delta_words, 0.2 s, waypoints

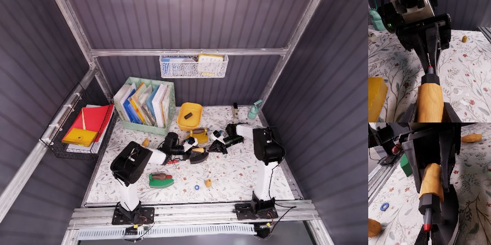R 147 788 431, -91 33 -26, -18 26 95, 1. L 78 781 423, 95 28 13, 14 -1 -99, 28. Camera 883, 0 78 63, 100 0 0

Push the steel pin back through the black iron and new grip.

R right 23 down 2 away 8 cw 1 tipright 1 open 1 L right 1 down 4 away 2 ccw 1 tipleft 1 close 11
